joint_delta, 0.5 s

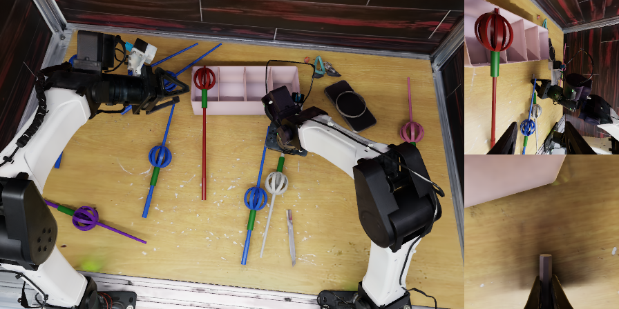R joints 25 116 77 -35 13 39, 400 -150 14, 33 -8 -94, -26 -97 0, 11. L joints -8 105 86 -34 52 -32, 424 111 207, 25 -84 -49, -6 -52 85, 49. Camera 1 6 846, 40 -2 -92, 0 -100 2

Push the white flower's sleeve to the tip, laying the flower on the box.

R504456558386444310498 L573515547163585867490
